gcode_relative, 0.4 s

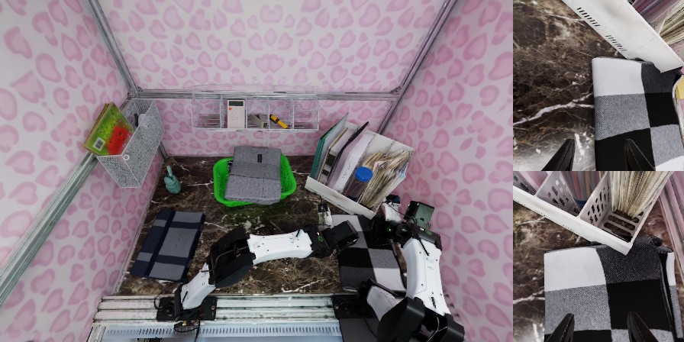R 241 -389 140, 60 0 -80, -16 -98 -12, 45. L 221 -221 121, 55 -44 -70, -13 -88 45, 43. Camera -122 60 882, 65 0 -76, -1 -100 -1

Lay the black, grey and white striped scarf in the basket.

T1 G91 G1 X-9.9 Y-8.5 Z-36.0 A0.6 B1.0 C0.6 S45.8
T2 G91 G1 X-17.3 Y-29.5 Z-45.2 A-0.6 B0.1 C-0.2 S46.4
